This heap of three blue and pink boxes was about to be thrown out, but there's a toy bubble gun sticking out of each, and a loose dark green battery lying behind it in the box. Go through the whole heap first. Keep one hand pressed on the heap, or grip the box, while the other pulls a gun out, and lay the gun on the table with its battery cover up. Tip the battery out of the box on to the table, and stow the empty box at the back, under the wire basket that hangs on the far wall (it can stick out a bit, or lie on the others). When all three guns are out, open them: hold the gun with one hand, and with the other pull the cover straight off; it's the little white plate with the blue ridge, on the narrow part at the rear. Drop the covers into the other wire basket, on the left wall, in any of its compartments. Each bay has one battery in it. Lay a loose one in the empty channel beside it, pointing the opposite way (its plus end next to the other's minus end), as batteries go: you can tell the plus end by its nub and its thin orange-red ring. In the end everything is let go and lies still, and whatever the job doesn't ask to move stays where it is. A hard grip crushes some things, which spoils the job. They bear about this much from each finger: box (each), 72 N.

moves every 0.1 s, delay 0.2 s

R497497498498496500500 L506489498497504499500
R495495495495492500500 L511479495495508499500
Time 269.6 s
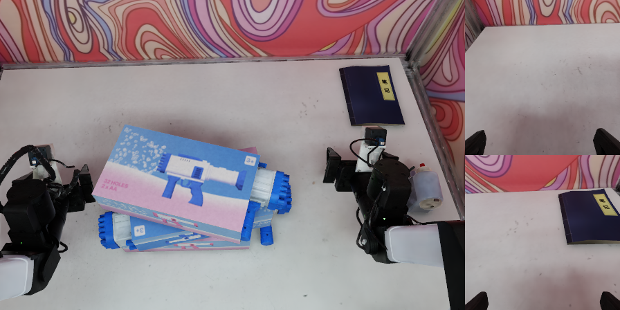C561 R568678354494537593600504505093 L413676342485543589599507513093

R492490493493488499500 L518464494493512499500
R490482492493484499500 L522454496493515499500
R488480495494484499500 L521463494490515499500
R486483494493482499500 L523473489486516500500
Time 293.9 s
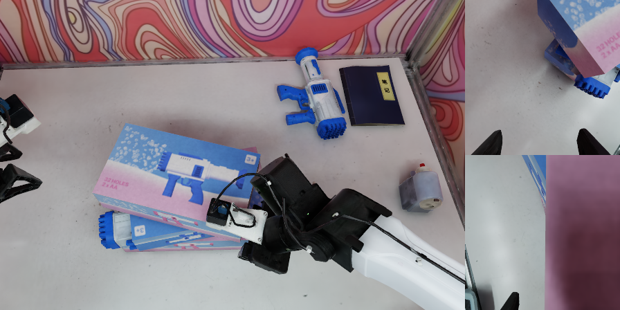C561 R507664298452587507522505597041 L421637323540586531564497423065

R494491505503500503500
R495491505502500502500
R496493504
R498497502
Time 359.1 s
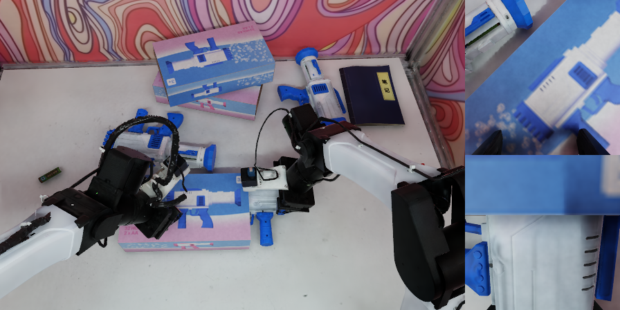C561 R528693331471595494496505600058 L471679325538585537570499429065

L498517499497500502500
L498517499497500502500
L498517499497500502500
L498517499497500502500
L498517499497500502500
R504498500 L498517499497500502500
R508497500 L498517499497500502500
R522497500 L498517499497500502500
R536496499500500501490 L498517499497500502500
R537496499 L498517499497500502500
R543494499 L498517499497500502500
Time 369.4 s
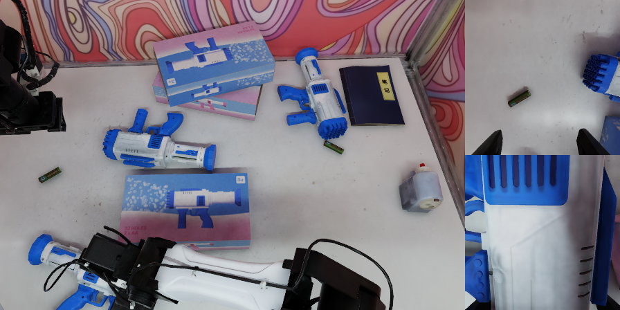C561 R458692286471596506529503596086 L408661357501598519600498508065

R503500498
R503500498
R503500499
R503500499
R503499499
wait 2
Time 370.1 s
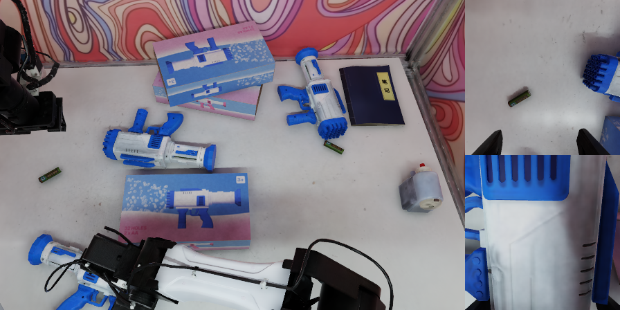C561 R459693286472596506529503596086 L408661357501598519600498508065

hold
hold
hold
hold
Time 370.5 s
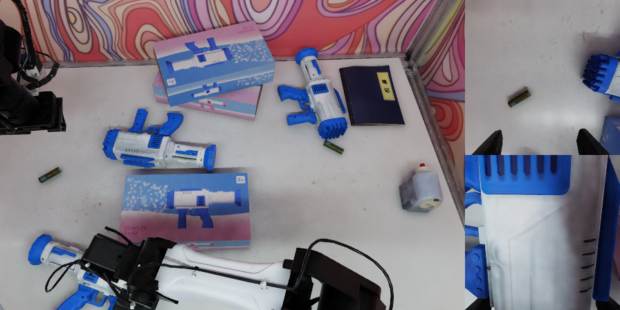C561 R459693286473596505529503596086 L408661357501598519600498508065

hold
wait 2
R502485499
R505469498
R514453496500499501500
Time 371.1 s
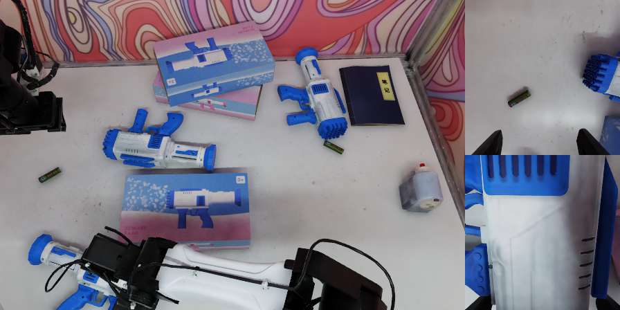C561 R459692286473596505529503596086 L408661357501598519600498508065

R519442495501498503500
R528457494501496504500
R538481492501495503500
R546506491500494501500
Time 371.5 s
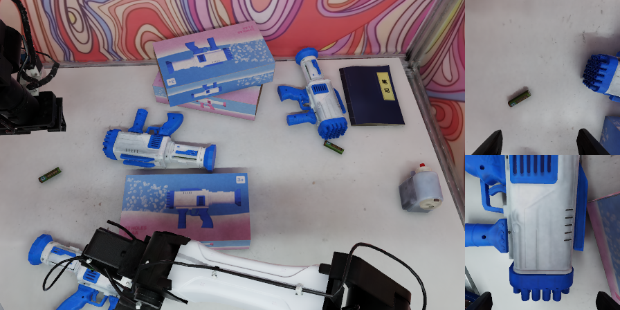C561 R463679285470595506529503596086 L408661357501598519600498508065

R542515497500493502500
R535510502500492506500
R529503505501492509500
R528501509502491510460
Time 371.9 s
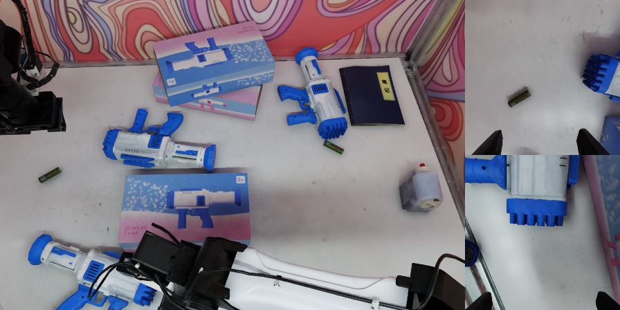C561 R481678281471596505525503597086 L408661357501598519600498508065

R528502510502490509460
R529504511501490508472
R529505512501489508494
R529506512501488508500
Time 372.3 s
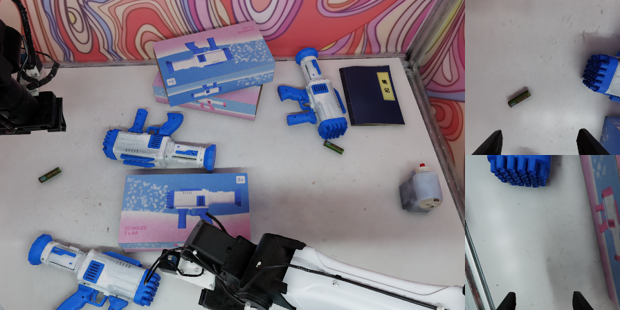C561 R493679283466594504520503598047 L408661357501598519600498508065

R530506512501488508500
R529506514501487508500
R529505516500487508500
R528506517500486508500
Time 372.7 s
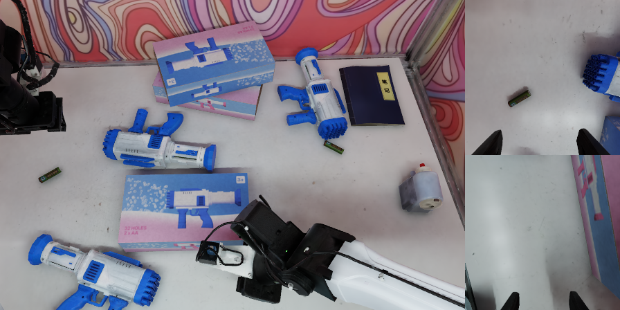C561 R508681289461592503515503599041 L408661357501598519600498508065

R526506519500486508500
R525507518499485508500
R522507517499486507500
R513508509497487505500
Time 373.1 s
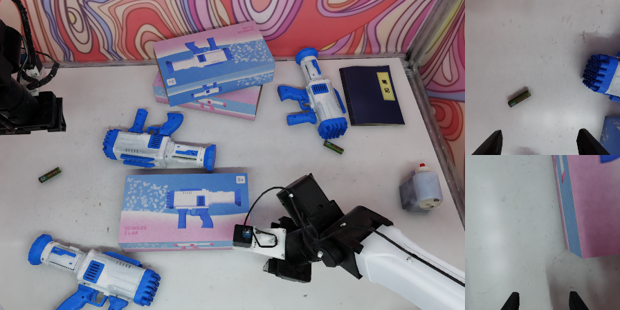C561 R519682296456590502510502599041 L408661357501598519600498508065

R503510508497488505500
R496510510498489506500
R495512512498492506500
R496511514498494505500
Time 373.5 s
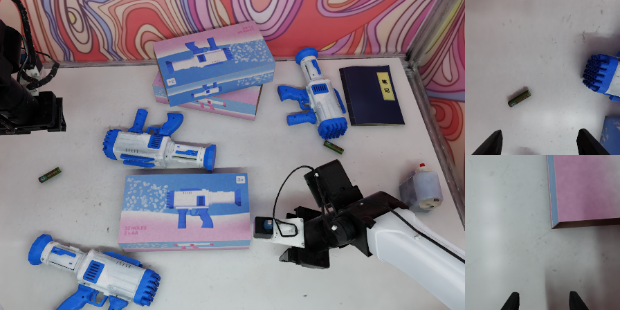C561 R527684301453588498501502600041 L408661357501598519600498508065

R494506511499495505500
R490505509499496505500
R488505505499497504500
R487507504498498504500
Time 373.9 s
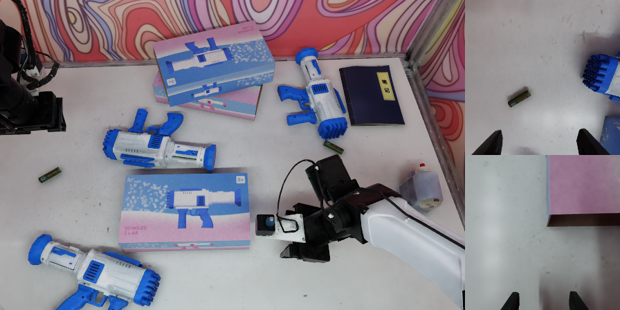C561 R527688304452587496497503600041 L408661357501598519600498508065

R487509503498498504500
R486510501497499503500
R487510500496499503500
R489509498495499503500
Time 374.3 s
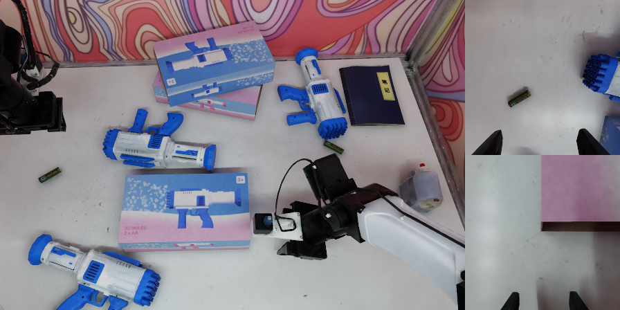C561 R526689306451587497495501600041 L408661357501598519600498508065

R493508498495500502500
R494507497495500502500
R494506497495500502500
R494507497495499502500
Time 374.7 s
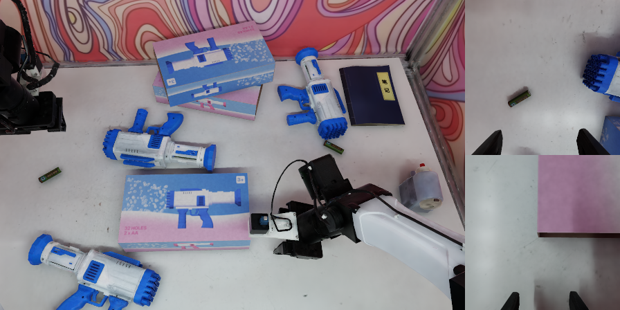C561 R524689306450587497495500600041 L408661357501598519600498508065

R495505497496499502500
R496502499
R496498501
R497498502
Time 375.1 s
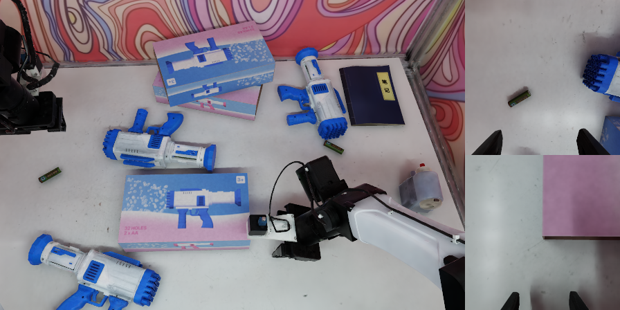C561 R524692305450586494495504600041 L408661357501598519600498508065

R499498502
R500499502
hold
hold
